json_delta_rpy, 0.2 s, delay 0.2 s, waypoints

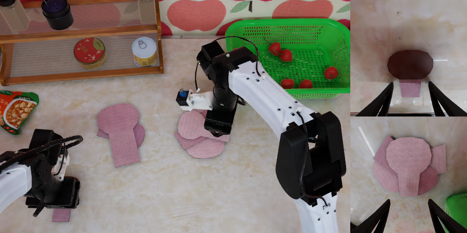R 408 -118 69, -1 -1 -100, 96 -26 -1, 75. L 212 287 17, 0 0 -100, -1 -100 0, 68. Camera 0 1 848, 48 0 -88, -1 -100 0

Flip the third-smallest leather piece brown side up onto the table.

{"right": {"position": {"x": 2.9, "y": -6.0, "z": -29.4}, "rotation": {"roll": 0.1, "pitch": 0.1, "yaw": -0.1}, "grip": 0.81}, "left": {"position": {"x": 0.0, "y": 0.0, "z": 15.0}, "rotation": {"roll": 0.0, "pitch": 0.4, "yaw": 0.0}, "grip": 0.75}}
